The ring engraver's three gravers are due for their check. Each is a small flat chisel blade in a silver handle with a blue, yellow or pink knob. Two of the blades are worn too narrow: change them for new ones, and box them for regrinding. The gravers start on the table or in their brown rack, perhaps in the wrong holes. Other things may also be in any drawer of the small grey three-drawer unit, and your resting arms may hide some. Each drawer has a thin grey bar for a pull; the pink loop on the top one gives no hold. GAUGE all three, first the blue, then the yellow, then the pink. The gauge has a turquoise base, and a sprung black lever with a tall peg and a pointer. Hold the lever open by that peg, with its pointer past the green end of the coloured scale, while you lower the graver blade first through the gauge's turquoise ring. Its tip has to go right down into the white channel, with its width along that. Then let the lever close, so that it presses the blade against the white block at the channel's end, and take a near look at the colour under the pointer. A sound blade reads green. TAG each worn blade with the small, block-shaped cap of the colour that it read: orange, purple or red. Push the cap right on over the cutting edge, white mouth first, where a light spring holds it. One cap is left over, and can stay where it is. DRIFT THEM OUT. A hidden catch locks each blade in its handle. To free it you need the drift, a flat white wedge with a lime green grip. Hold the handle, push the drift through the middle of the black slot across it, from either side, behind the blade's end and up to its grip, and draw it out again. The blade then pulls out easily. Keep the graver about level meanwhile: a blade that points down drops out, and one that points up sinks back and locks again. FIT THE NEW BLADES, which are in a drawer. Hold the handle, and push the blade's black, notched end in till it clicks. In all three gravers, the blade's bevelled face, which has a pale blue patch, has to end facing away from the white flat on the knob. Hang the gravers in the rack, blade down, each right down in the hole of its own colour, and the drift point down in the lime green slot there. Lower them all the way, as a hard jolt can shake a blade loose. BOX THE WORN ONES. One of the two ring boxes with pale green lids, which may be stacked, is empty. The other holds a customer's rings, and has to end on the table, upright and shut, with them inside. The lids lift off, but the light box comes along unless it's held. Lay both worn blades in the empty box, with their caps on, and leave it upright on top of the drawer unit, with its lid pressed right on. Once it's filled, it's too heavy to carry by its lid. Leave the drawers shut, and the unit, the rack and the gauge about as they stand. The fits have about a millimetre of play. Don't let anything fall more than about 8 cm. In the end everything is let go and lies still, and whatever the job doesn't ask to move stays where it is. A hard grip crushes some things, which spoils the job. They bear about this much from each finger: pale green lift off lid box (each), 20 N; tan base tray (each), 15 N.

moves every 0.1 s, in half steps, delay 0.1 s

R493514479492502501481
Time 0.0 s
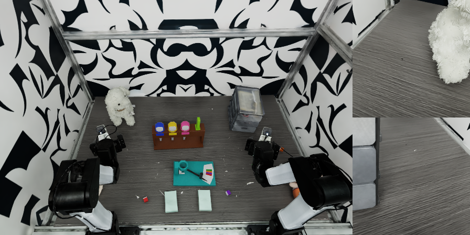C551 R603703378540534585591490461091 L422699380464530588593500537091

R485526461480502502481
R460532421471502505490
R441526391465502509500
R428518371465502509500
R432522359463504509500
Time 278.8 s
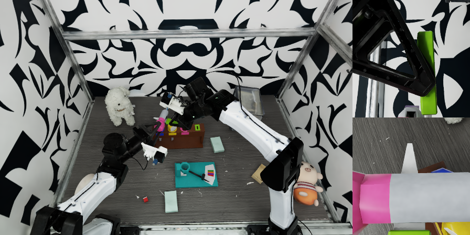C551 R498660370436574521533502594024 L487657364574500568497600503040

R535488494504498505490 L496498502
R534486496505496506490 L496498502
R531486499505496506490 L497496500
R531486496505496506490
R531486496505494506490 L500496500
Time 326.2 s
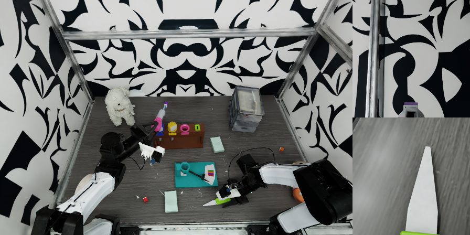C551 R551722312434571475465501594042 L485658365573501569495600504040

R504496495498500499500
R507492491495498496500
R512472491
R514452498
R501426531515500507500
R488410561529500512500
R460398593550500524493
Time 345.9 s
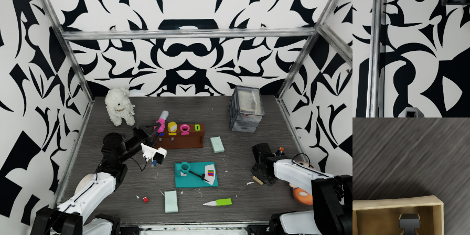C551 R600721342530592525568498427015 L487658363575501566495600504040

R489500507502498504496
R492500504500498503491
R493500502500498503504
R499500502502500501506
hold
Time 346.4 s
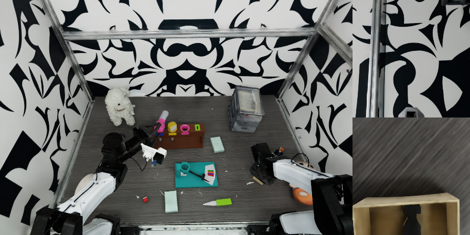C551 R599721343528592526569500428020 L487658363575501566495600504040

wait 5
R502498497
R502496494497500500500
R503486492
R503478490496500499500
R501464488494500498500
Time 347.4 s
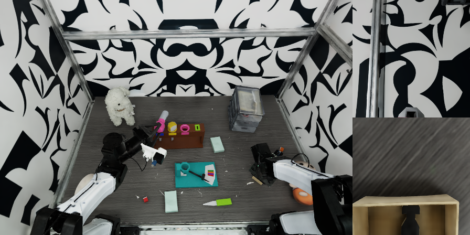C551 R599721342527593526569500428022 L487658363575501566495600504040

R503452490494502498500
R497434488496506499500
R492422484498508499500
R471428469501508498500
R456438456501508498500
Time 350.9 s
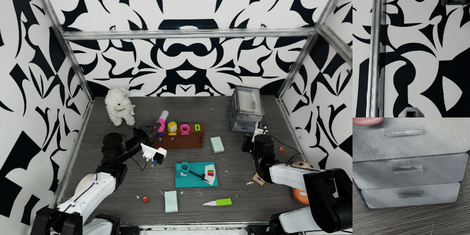C551 R588697381510542590598510484045 L487658363575501566495600504040

R493486515519490492500
R495494506511492496500
R496500502507492498500
R497502498504492498500
R497504498504494498500
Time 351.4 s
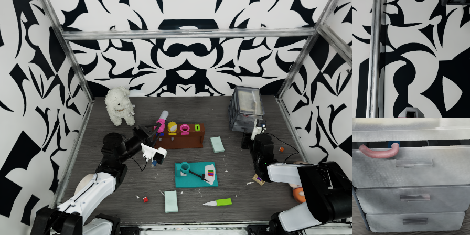C551 R587694384510535593599507487045 L487658363575501566495600504040

R497504498504494498500
R497504498506494499500
R497504498503494500500
hold
R496494502
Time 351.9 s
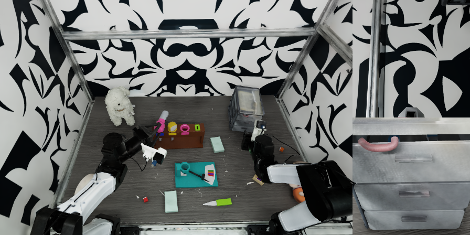C551 R588695383509534594599506488045 L487658363575501566495600504040

R497496500
hold
hold
hold
hold
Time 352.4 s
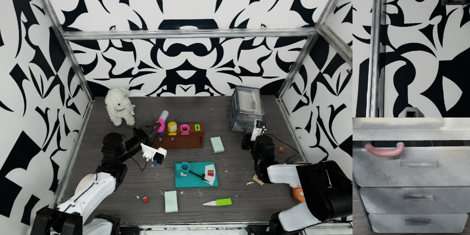C551 R587695384507533594599506490045 L487658363575501566495600504040

R502524504486500499500
R505548506471500498500
R509562530458500495500
R511564551451500498500
R510542566463500499500
R507526563476500499500
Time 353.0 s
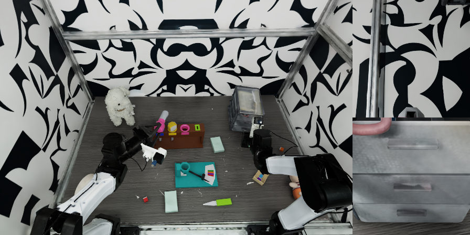C551 R589701389509548587599503488045 L487658363575501566495600504040

R504518546484500498500
R502512537490500500500
R503504525493500499500
R502498520
R502498514
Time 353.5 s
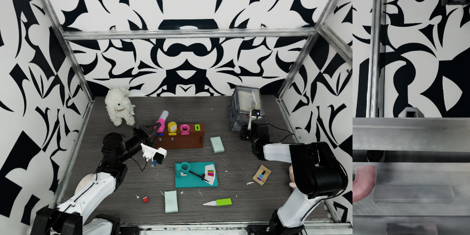C551 R590704397509554584599502488045 L487658363575501566495600504040

R500498510
R502500514
R501500518
R503498525
R502496527
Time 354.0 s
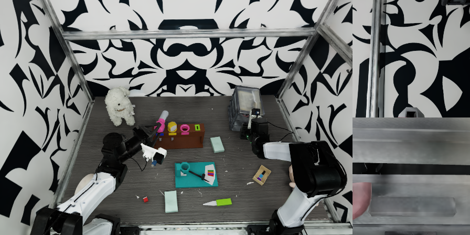C551 R590704399509555583599502488045 L487658363575501566495600504040

R501494521
R501496516
R500498510
R500498510
R500498510
R500498510
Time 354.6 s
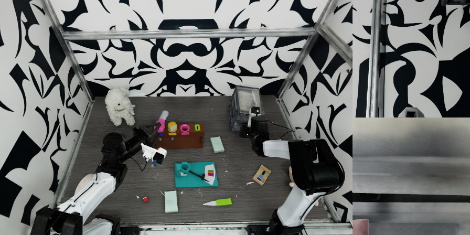C551 R590704401509555583599502488045 L487658363575501566495600504040

R499498507
hold
hold
hold
hold
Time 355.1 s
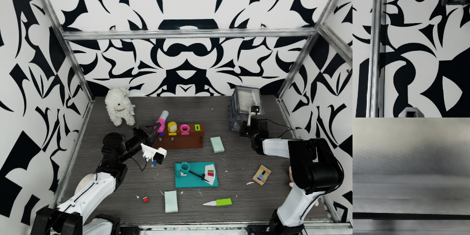C551 R590704402509555583599502488045 L487658363575501566495600504040

R502498501503500500492
R500498500503500500492
R500498500503500500495
hold
hold
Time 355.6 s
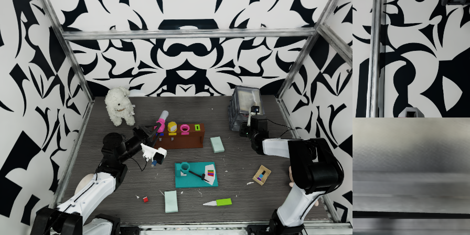C551 R590704402509555583599502488038 L487658363575501566495600504040

hold
R498500499500500500494
R500502497500500500494
R500504497500500500491
R498504496500500500494
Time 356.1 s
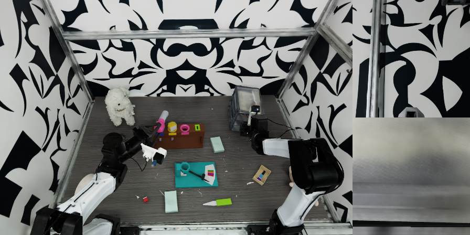C551 R590703402510554583599502487031 L487658363575501566495600504040

R498504496499500502469
R498504496499500502470
R496504495499500502471
R496504492
R495504486
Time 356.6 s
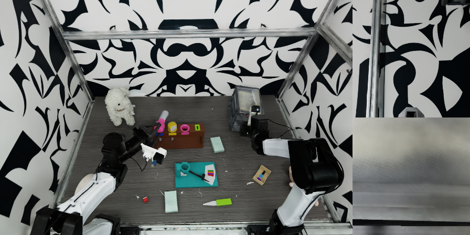C551 R591703402510554584599502487030 L487658363575501566495600504040

R495504481
R495504471
R494504462
R493504454
R492504451
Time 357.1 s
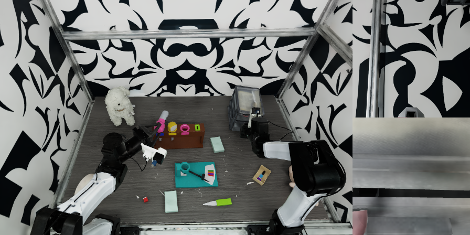C551 R590703399509553584599502488030 L487658363575501566495600504040

R491504450
R491504450
R491506450
R492506448
R492506448
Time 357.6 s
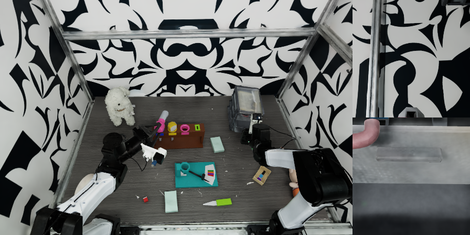C551 R589703391509553584599502488030 L487658363575501566495600504040

R492506448
R491506450
R491506450494500501490
R491506453494500501490
R493506454494500501490
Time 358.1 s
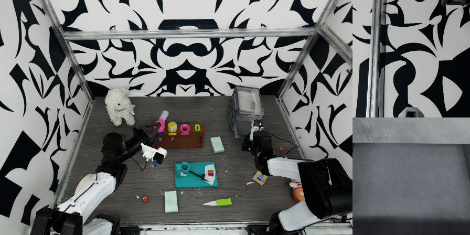C551 R588703382509553585599502488030 L487658363575501566495600504040

R492504461494500501490
R491504465494500501490
R492504474
R494504478
R495504484
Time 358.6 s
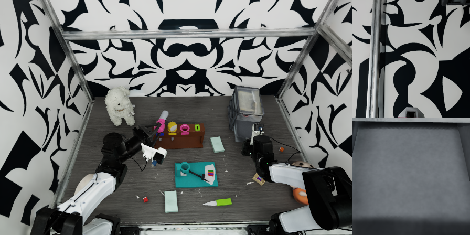C551 R588703377509553584599502488030 L487658363575501566495600504040

R495504486
R494504488
R494506488
R496504489
R498504493
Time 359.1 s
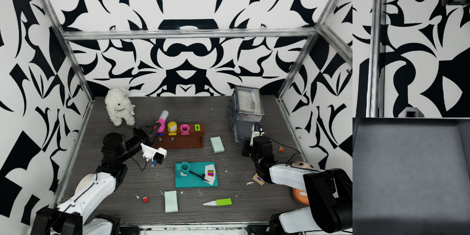C551 R587703376509553584599502488030 L487658363575501566495600504040

R499506494
R500506497
R500506497
R501504498
R501504498
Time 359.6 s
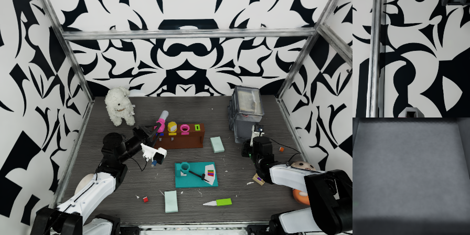C551 R587703376509554584599502488030 L487658363575501566495600504040

R501504498
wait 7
R499502504
R500502510
R502502524
R503502538
R504502551
R504502554
R504502554
R504502554
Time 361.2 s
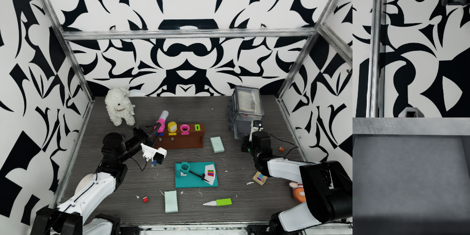C551 R588703382510554583599502487030 L487658363575501566495600504040

R504502554
R504502554
R504504556
R504504556
R504504554
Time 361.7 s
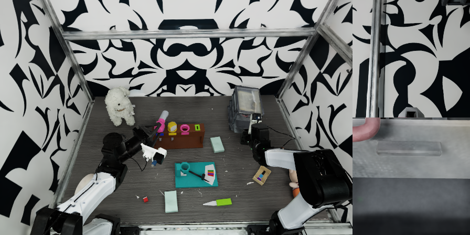C551 R589703392510555583599502487030 L487658363575501566495600504040

R505504549
R504504541
R503502535
R501502531
R502502530
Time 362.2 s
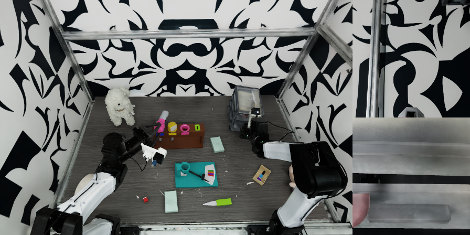C551 R590703399510555583599502487030 L487658363575501566495600504040

R500502526
R501502521
R499502517
R501502516
R499502514
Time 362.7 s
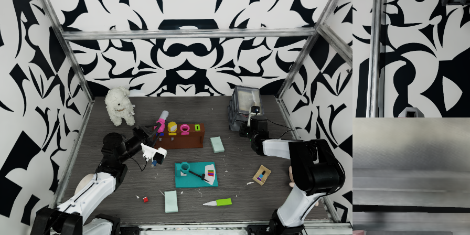C551 R590703401510555583599502487030 L487658363575501566495600504040

R499502514
R499502514
R500502510
R498502506
R499502504
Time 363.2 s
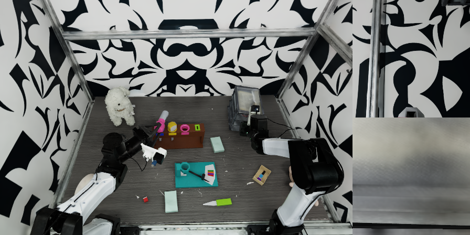C551 R590703402510555583599502487030 L487658363575501566495600504040

R499502504
R498502503
hold
hold
hold
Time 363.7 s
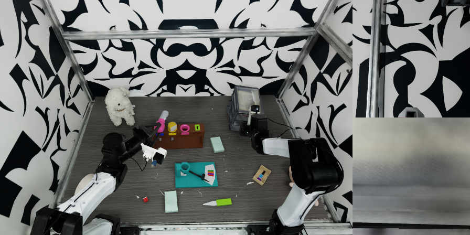C551 R590703403509555583599502488030 L487658363575501566495600504040

R499502502502502501514
hold
hold
R503486502506504499491
R505472506508504499490
R505472506508504499494
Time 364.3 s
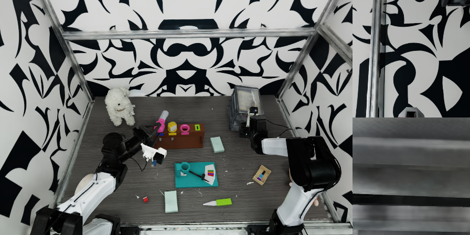C551 R590707402508558581599502489036 L487658363575501566495600504040

R505474506510504500500
R505474506508504499500
R505474506508504499500
R505478504507504501500
R505480504507502501500
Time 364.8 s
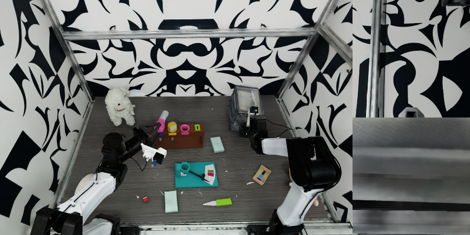C551 R590706402509557582599501488033 L487658363575501566495600504040

R502490501504502501512
R500504497500500500512
R498512483496500499507
R495514471
R492508451493500499500
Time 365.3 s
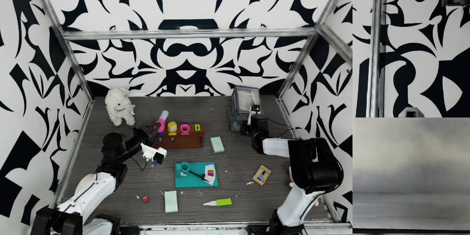C551 R591703402510554584599502487044 L487658363575501566495600504040

R488498437492498501500
R488468447493498499500
R490450457493498499500
R495456486494498501500
R500472510494498501500
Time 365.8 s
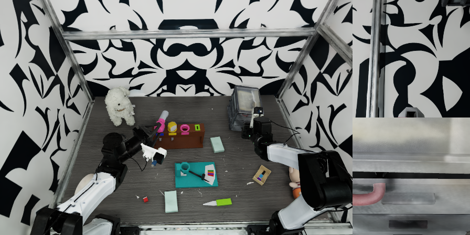C551 R589695394509553584599502488044 L487658363575501566495600504040

R501492528493500499500
R503504532493498499500
R502520524490498500500
R502530514488498499500
R501528508488498499500
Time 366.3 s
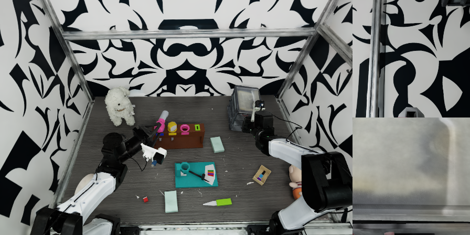C551 R589689398510551585599503487044 L487658363575501566495600504040

R499522507490498500500
R500520513493498499500
R499520517493496499500
R501522521493498499500
R502518524493498499500
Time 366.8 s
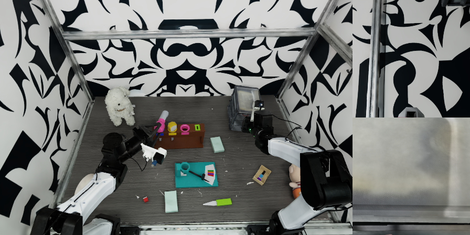C551 R589691399510552585599502487044 L487658363575501566495600504040

R500514520493496499500
R500516513493496499500
R499520507493496499500
R499524504490496500500
R499524504490496500500
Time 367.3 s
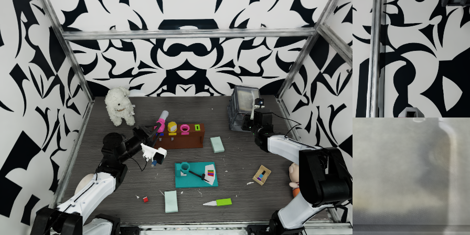C551 R590690401510551585599503486044 L487658363575501566495600504040

R498524506490496500500
R499520504493496499500
R497512500
R497504500
hold
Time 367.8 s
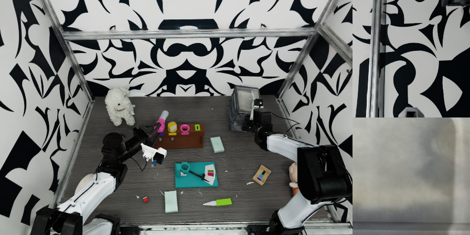C551 R590693402509555583599502487044 L487658363575501566495600504040

hold
hold
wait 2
R500500500500500500493
R500498500500500500493
R500498500500500500495
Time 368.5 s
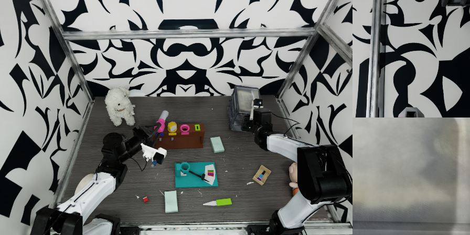C551 R590693402509555583599502488040 L487658363575501566495600504040

hold
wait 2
R501500498500500500494
R500500500500500500494
R500500500500500500491
R500500500500500500494
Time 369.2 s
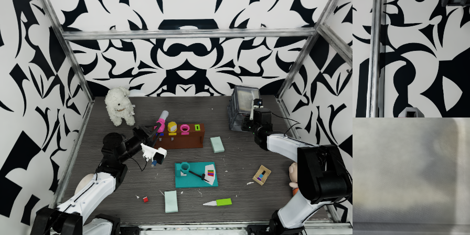C551 R590693402509555583599502488031 L487658363575501566495600504040

R498500499500500500469
R498500499500500500470
R497500498500500500471
R495500496
R496500489
R495500484
R494500472
R494502462
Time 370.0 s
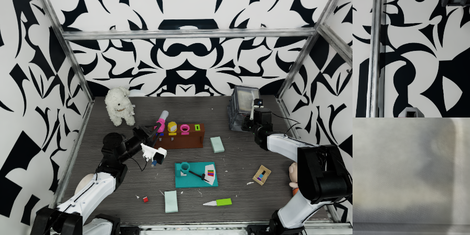C551 R590693402509555583599502488029 L487658363575501566495600504040

R492502451
R491502447
R492502445
R492502445
R492502445
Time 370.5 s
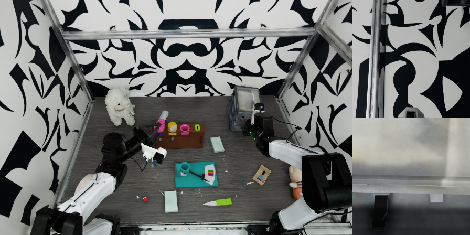C551 R589693395509555583599502488029 L487658363575501566495600504040

R492502445
R492502445
R491504447
R492502448
R492502448
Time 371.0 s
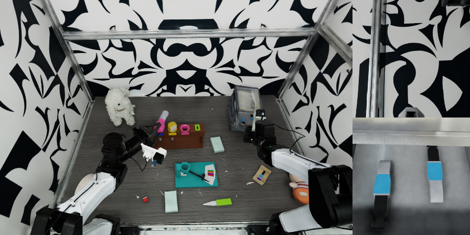C551 R588693386509555583599502488029 L487658363575501566495600504040

R491502450
R492502451
R493502459
R494502465
R494502472
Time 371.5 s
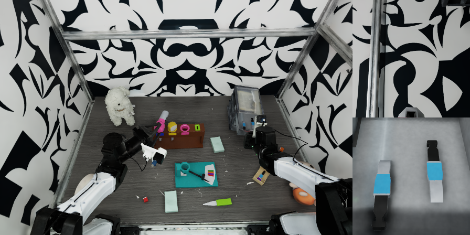C551 R587693379509555583599502487029 L487658363575501566495600504040

R494500478
R495500484
R495500486
R497502488
R497500488
